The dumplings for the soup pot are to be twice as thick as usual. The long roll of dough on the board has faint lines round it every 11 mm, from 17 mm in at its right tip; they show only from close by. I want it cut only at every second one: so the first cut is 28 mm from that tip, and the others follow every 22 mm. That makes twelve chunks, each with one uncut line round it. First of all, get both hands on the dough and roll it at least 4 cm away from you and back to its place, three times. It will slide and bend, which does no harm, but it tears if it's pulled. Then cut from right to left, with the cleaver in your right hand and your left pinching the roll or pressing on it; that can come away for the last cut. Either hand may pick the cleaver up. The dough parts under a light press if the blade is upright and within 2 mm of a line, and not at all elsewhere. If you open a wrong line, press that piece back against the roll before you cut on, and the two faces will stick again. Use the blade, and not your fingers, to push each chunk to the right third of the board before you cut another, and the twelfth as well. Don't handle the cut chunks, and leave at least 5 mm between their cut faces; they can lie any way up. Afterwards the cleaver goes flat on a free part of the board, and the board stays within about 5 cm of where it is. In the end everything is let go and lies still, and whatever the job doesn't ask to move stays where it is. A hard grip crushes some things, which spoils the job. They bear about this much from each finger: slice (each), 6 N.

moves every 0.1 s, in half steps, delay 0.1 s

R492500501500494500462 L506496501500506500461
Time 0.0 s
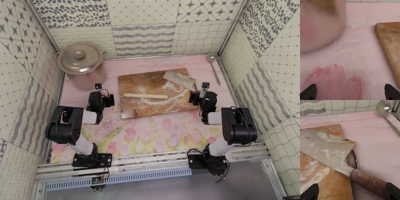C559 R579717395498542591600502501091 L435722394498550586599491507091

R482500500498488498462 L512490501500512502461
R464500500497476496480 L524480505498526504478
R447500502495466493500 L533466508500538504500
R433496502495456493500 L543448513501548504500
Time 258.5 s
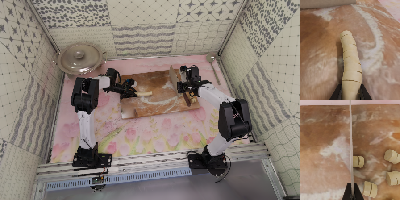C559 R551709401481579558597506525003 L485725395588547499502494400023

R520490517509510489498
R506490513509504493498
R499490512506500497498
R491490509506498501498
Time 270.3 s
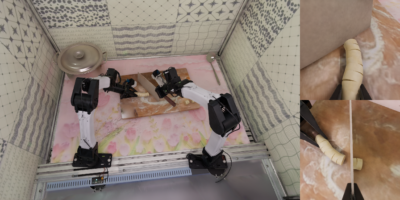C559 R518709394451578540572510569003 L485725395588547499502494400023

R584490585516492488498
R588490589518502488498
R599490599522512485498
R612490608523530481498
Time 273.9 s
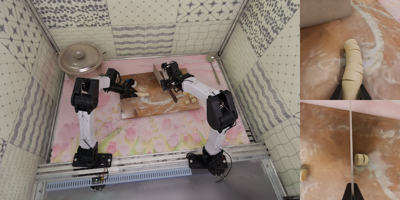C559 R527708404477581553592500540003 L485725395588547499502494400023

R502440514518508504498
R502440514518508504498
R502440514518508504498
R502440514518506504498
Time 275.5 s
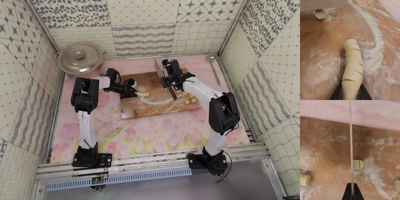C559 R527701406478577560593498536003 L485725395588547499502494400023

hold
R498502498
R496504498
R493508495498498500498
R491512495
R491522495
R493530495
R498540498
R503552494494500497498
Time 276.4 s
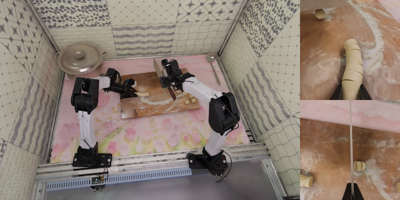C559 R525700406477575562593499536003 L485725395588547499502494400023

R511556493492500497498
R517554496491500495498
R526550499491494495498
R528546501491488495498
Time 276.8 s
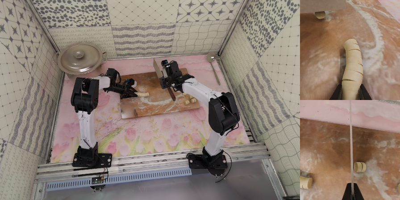C559 R526702406476575562593499537003 L485725395588547499502494400023

R542546505491476495498
R547546508491462495498
R559546515493462495498
R562544518493468493498
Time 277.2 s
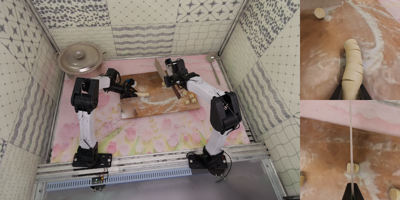C559 R533702410469575559589500546003 L485725395588547499502494400023

R558546517491474493498
R545546514489486495498
R531546508488496499498
R524544503488504501498
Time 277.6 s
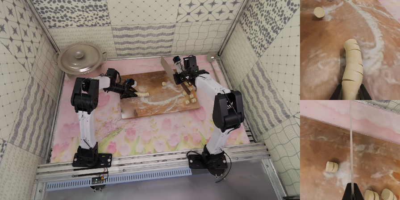C559 R545702415470574560588497548003 L485725395588547499502494400023

R520544502488506501498
R516544502488504501498
R516544502488520501498
R518544502488534501498
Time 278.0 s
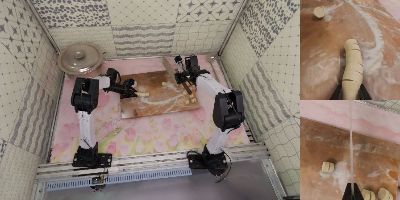C559 R546702415471575560589497545003 L485725395588547499502494400023

R520542502488544501498
R520542500490548499498
R520542500490536499498
R524542499490526499498
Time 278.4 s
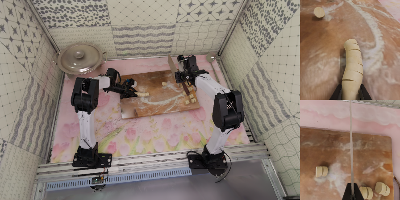C559 R548702416483575564596499527003 L485725395588547499502494400023

R528542499490518499498
R524542499490512497498
R516542498490506497498
R514542498490504497498
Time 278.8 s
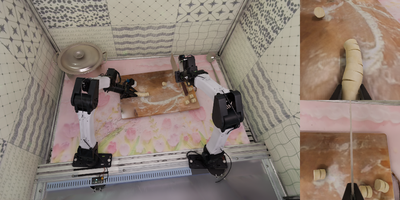C559 R549702417486575565598500522003 L485725395588547499502494400023

R513542496490504497498
R513542496490504497498
R513542496491504495498
R511540495493502495498
R509536495492502497498
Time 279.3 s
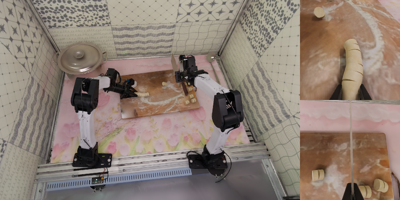C559 R550704417487576564598499520003 L485725395588547499502494400023

R505526495494500497498
R502510496
hold
hold
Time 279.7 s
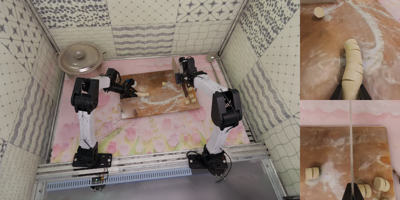C559 R551707416488578562598499520003 L485725395588547499502494400023

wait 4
R489488495
R477478491
R458456481500496500498
R437436472500494500498
R418424466504490502498
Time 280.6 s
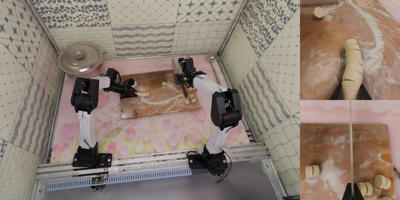C559 R548708414489580559598497521003 L485725395588547499502494400023

R414416465505488505498
R437428470505492505498
R441444473505496505498
R439458472506498503498
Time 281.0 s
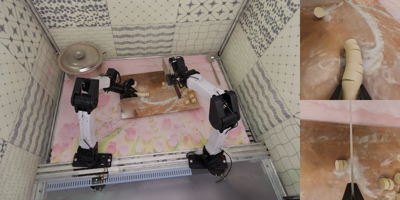C559 R535702410484579559596498528003 L485725395588547499502494400023

R445464475
R444472477505496505498
R452480482503498504498
R463482487503498504498
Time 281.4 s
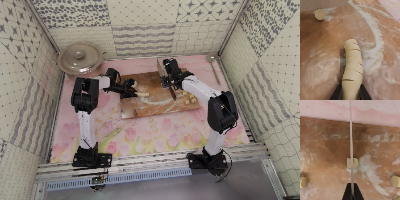C559 R527702406483579559595497531003 L485725395588547499502494400023

R475494493
R486506500
R492510503
R494516501
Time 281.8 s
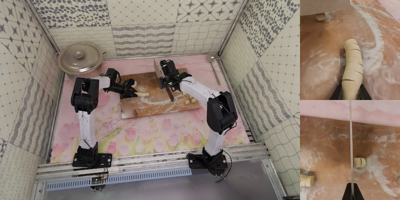C559 R524703404482578559595498532003 L485725395588547499502494400023

R496516501
R496516501
R494512503
R496512503
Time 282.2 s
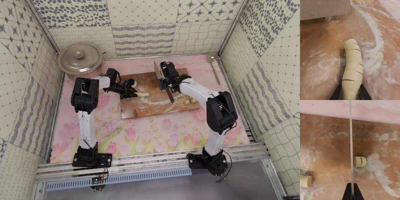C559 R525705404482578560595498532003 L485725395588547499502494400023

R497514506
R498516504
R498514502
R498512504
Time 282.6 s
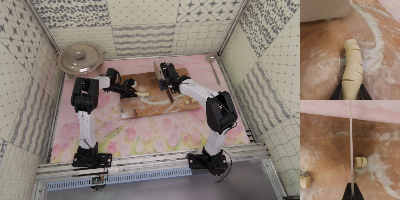C559 R525706404482578560595498532003 L485725395588547499502494400023

R498510504
R500510504
R498510502
R498510502
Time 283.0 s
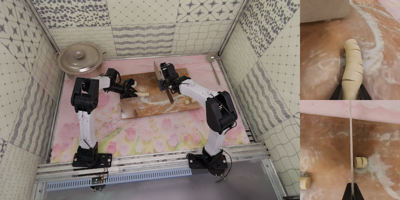C559 R524706404481577561595498532003 L485725395588547499502494400023

R498508502
R498508502
R498508502
R498504502
hold
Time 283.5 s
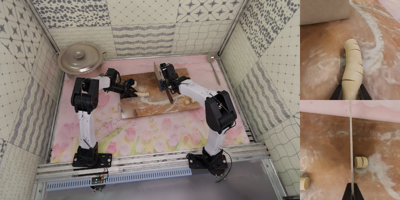C559 R524708405482578560595498532003 L485725395588547499502494400023

hold
R500496502
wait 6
R506498503
R510498503
R519498506500496500498
R525498507500492500498
R537498511500478502498
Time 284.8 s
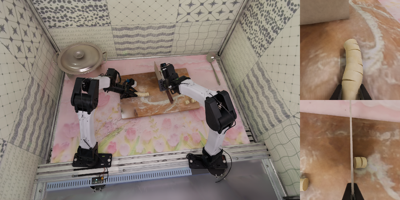C559 R526708406482578560595498531003 L485725395588547499502494400023

R539498509500464502498
R555498513500460500498
R570496519502462498498
R567496516502472496498
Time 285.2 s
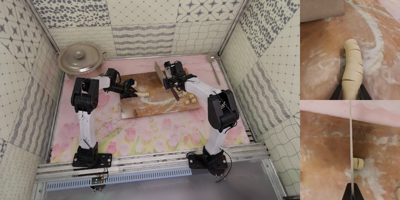C559 R533708410471577556590501544003 L485725395588547499502494400023

R563496514500486496498
R545496508500494498498
R539498507498498498498
R535498506498502500498
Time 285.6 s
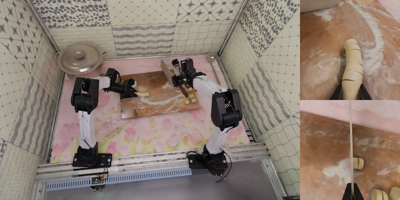C559 R543708413471577557589500545003 L485725395588547499502494400023

R528498505
R528498505498516500498
R528498505498528498498
R526498505498528498498
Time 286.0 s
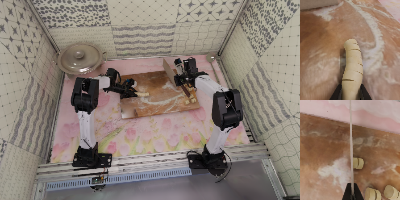C559 R546708414473577558591501541003 L485725395588547499502494400023

R530498504499534496498
R536498504499540496498
R542498505499536494498
R548500504499528492498
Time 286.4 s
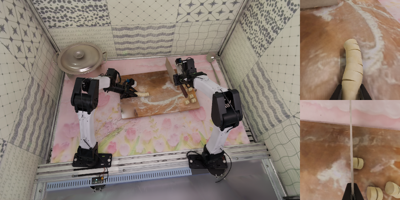C559 R546708415479577561596503529003 L485725395588547499502494400023

R552500504499522492498
R546500502499516492498
R540500501499514492498
R534500498499510492498
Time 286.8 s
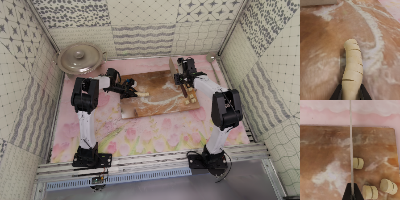C559 R549708416484577562597502524003 L485725395588547499502494400023

R529500497499508494498
R525500497499508496498
R523500495499506496498
R521500494499506496498
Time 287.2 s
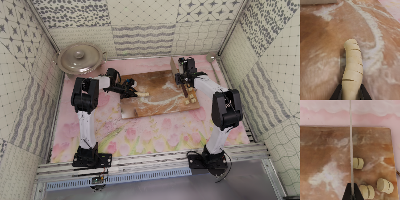C559 R550708416485577562597501522003 L485725395588547499502494400023

R519500494499504496498
R515500494499504496498
R511500493
R507500493
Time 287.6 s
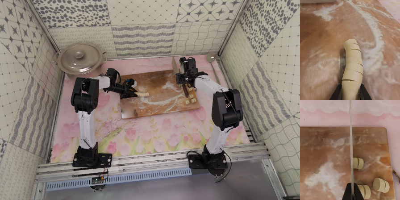C559 R552708417488577563598499520003 L485725395588547499502494400023

R501500492
R497500494
R493500495
R490500497
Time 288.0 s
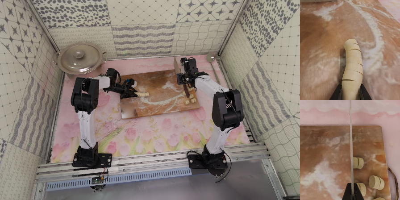C559 R553708416490577562598498518003 L485725395588547499502494400023

R490498499
R490496501
R490496501
R490496501
R478486497
R466476494
R446452483
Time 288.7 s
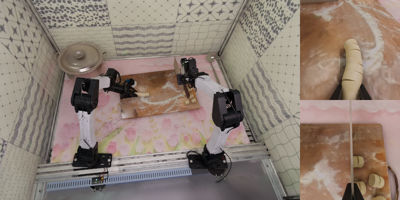C559 R553708415491579561598497518003 L485725395588547499502494400023

R425428475
R403406466505500505498
R398394461507502505498
R408414459507506505498
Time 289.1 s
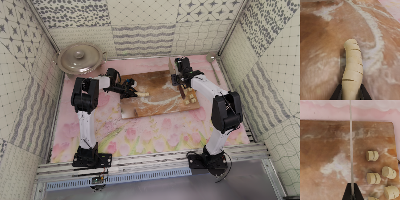C559 R540699408488579560598498522003 L485725395588547499502494400023

R420442460506508503498
R430468461502510500498
R432480465502512500498
R427480469504512500498
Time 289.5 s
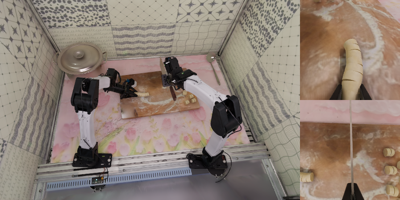C559 R527693400488579560597497522003 L485725395588547499502494400023

R421484472506510503498
R443490485504510500498
R443502487502510500498
R439512485502512498498
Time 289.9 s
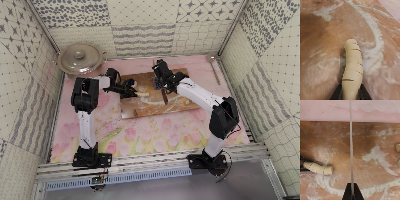C559 R516690394487578562598499522003 L485725395588547499502494400023

R436518482502512496498
R427522475502508498498
R434524478502508498498
R451522488502510498498
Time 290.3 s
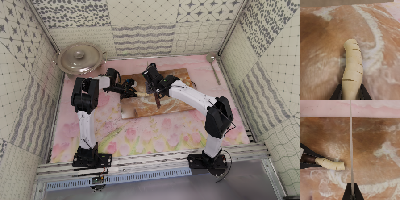C559 R506692388488578561598498521003 L485725395588547499502494400023

R462524495504510499498
R469524502504510499498
R473526505504508497498
R475528507504506497498
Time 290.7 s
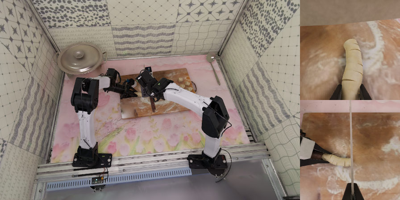C559 R502695385490578561598498519003 L485725395588547499502494400023

R477528509504506497498
R476526511506506499498
R480522514506504499498
R480524512506504499498
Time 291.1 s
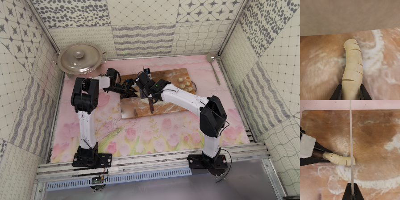C559 R501697385490578561598498518003 L485725395588547499502494400023

R481530510504504497498
R483534508504504497498
R483536508503504494498
R487532506503504494498
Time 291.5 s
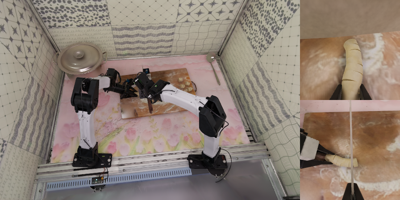C559 R500697385489578562598499518003 L485725395588547499502494400023

R489528509503504494498
R489524509504502497498
R489522509504502497498
R491522507503502494498
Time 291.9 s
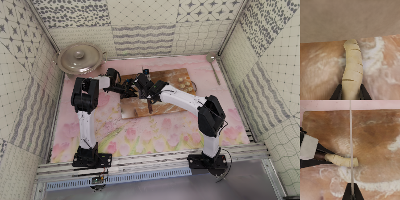C559 R499698385490577562598499517003 L485725395588547499502494400023

R491520505
R494512503
R496500503
R499488506
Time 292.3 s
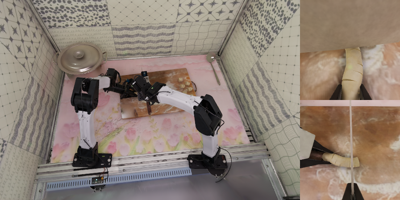C559 R498703385493578562598495517003 L485725395588547499502494400023

R499486506
R498488504
R498488504
R498490502
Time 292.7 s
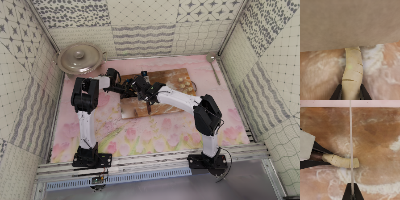C559 R498702386493577563598496517003 L485725395588547499502494400023

R500494502
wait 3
R502504498
R500510498
R500514498
R500516498
R502520498
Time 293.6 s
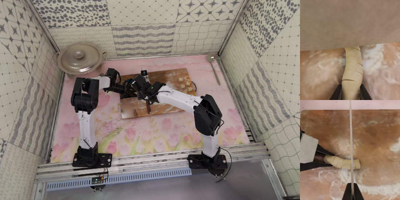C559 R497701386492577563599497517003 L485725395588547499502494400023

R502524498
R504526497
R505526495
R507526495
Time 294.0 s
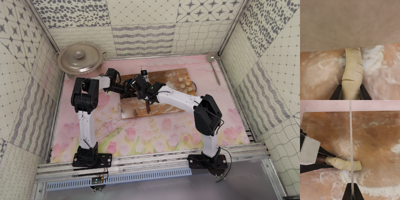C559 R497701387491576564599498517003 L485725395588547499502494400023

R507524495
R507526495
R507524495
R507520495
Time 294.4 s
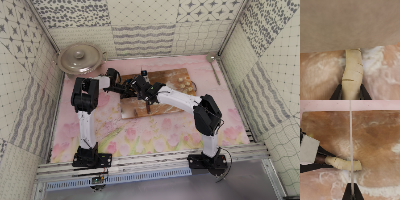C559 R498703386492577564599497517003 L485725395588547499502494400023

R502512498
R500506500
R500506500
R500506498
R500506498
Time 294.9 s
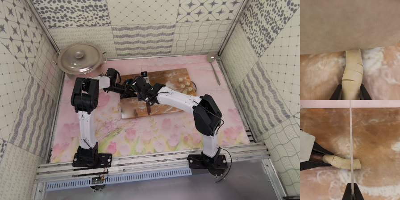C559 R498703386492577563599497517003 L485725395588547499502494400023

R500504498
R500504498
R500504498
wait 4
R500492498
R500482498
R500476500
R500470500
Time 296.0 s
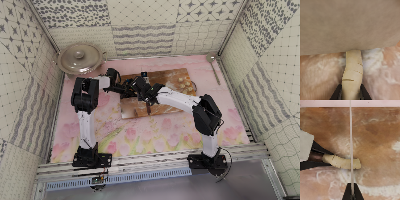C559 R498704386492577563599496517003 L485725395588547499502494400023

R500472500
R500476500
R500480500
R498478500
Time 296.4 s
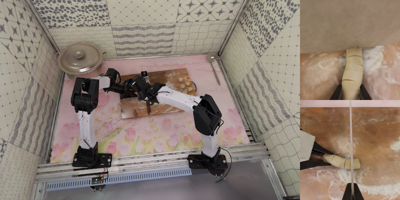C559 R498703386493578563599496517003 L485725395588547499502494400023

R498478502
R498478502
R500482502
R500488502
R500490500
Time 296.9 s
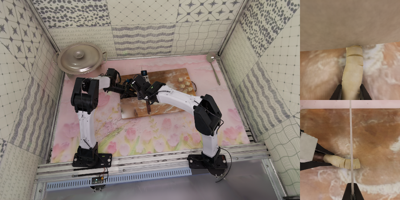C559 R498701386493578562599496517003 L485725395588547499502494400023

R500492500
R500492500
R500494500
R500494500
R500494500
R500494500
R500494500
R500494500
R500494500
R500494500
R500494500
R500494500
R500500500
R500506500
R500510500
R500512500
R500516500
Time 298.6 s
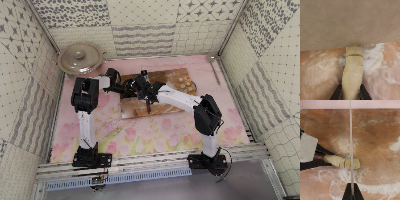C559 R498701386492578563599496517003 L485725395588547499502494400023

R500520500
R502524500
R500524500
R500520500
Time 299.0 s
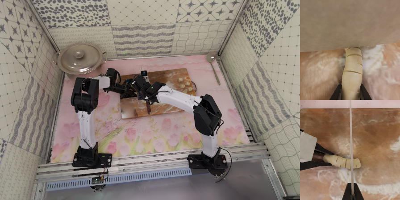C559 R498702386493578562599496517003 L485725395588547499502494400023

R500516502
R500516502
R500516500
R500516500
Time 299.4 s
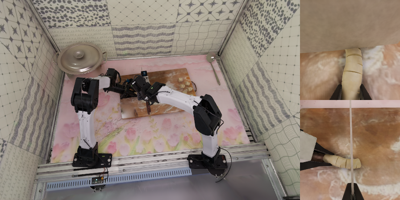C559 R498703386492577563599496517003 L485725395588547499502494400023

R500514500
R500506502
R500504500
hold
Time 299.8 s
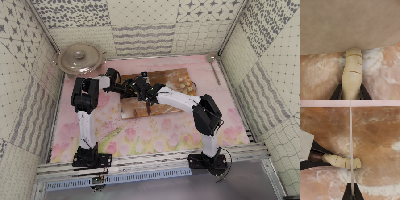C559 R498704386492577563599496516003 L485725395588547499502494400023

hold
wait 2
R502506500
R504508500
R504512500
